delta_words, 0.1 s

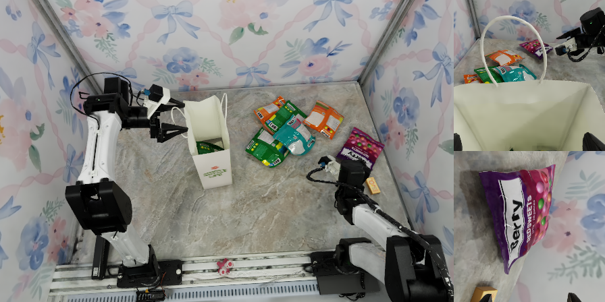R 424 878 414, 51 48 71, 29 -88 38, 52. L -144 643 468, 95 26 17, 18 0 -98, 83. Camera 970, -2 87 49, 100 2 0

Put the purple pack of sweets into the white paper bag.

R right 9 down 14 away 7 cw 1 tipright 3 open 1 L down 1 tipnear 1 close 2
